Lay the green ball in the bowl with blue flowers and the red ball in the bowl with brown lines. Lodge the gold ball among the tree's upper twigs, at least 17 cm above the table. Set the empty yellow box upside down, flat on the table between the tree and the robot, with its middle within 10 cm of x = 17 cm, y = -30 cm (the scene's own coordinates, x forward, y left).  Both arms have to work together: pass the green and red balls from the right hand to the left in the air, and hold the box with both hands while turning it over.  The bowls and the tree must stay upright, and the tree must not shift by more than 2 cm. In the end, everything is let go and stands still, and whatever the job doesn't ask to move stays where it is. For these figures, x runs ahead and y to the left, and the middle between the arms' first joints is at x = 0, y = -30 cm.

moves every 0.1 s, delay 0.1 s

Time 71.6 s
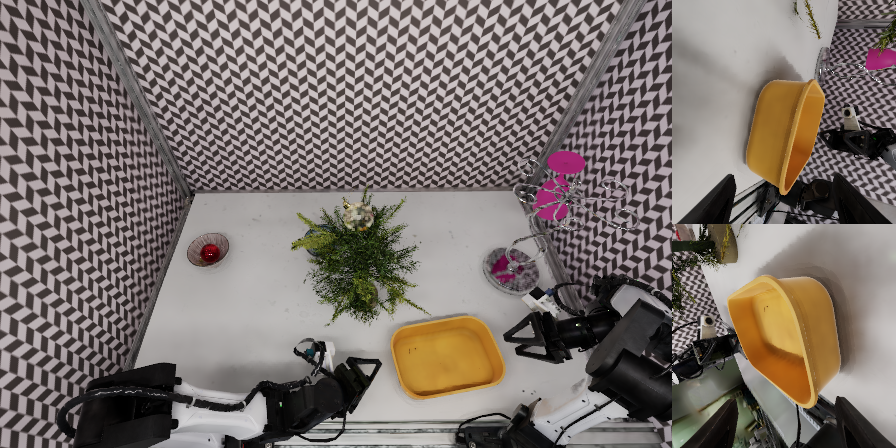C552 R590696316418558502557581485068 L520702304578541548530409528069

R502499514501503503500 L510474515504493488500
R497500505499502503500 L508477510503496491500
R497501503 L507481507502497493500
R497501502 L506484506501498495500
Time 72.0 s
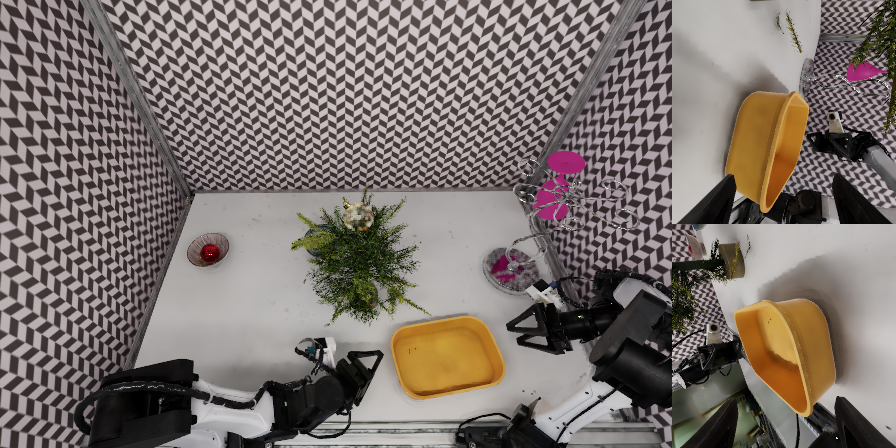C552 R592696320417556506555582485068 L522699307578534553523406527069

R497501502 L506486505501498495500
R498501501 L505488504501499496500
R498501501 L502493502
L501497501
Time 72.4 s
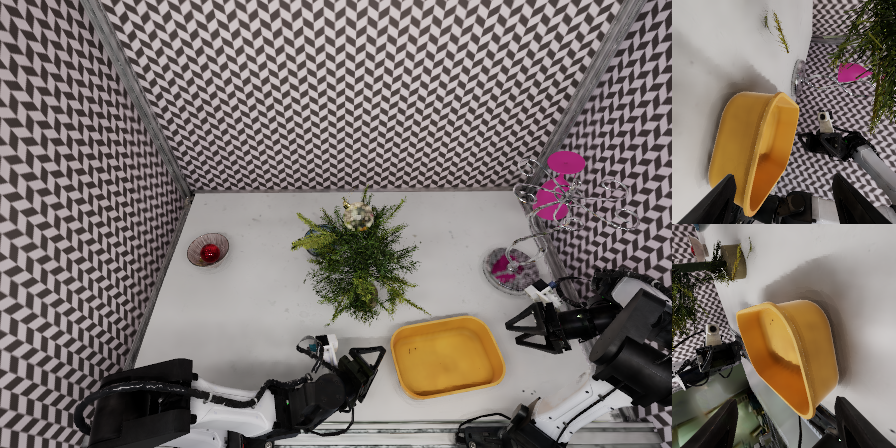C552 R591696321417555506553583484068 L523696308578531555519405526069

hold
hold
hold
hold
